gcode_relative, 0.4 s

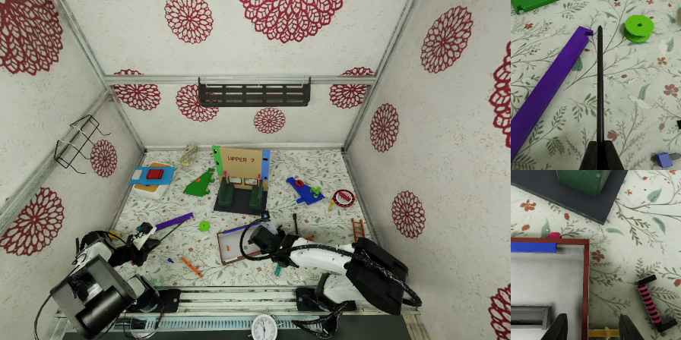R 219 -119 50, 64 8 -76, 25 -96 11, 38. L 187 322 60, 57 -50 -66, -67 -75 -1, 5. Camera -130 -64 879, 64 0 -77, -1 -100 0

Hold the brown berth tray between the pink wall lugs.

T1 G91 G1 X5.3 Y0.3 Z-7.3 A0.3 B0.1 C0.1 S37.7
T2 G91 G1 X0.0 Y0.0 Z0.0 A0.0 B0.0 C0.0 S0.0
